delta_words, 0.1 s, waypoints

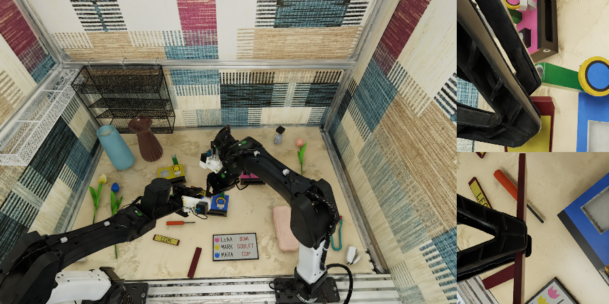R -63 710 389, -52 84 -15, 64 50 58, 31. L -111 731 401, 66 47 59, 1 78 -63, 21. Camera 887, -1 78 62, 100 1 0

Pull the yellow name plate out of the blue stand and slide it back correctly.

R left 6 tipaway 3 cw 1 open 1 L up 1 tipaway 0 close 21
